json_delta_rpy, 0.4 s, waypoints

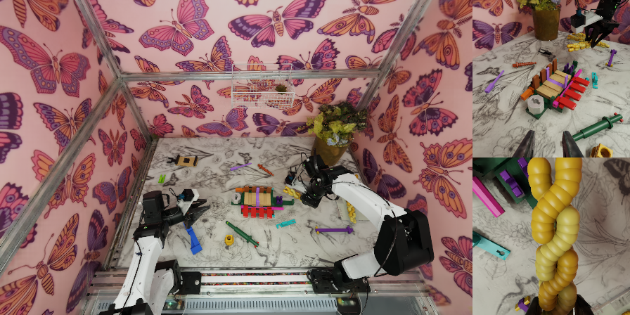R 279 -223 108, 17 4 -98, 81 -58 12, 25. L 225 186 184, 48 -84 -27, -87 -50 0, 28. Camera -120 61 885, 63 1 -78, -1 -100 -2

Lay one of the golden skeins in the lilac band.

{"right": {"position": {"x": 45.8, "y": 155.3, "z": 17.9}, "rotation": {"roll": -4.3, "pitch": -5.1, "yaw": 28.6}, "grip": 0.00}, "left": {"grip": 0.28}}
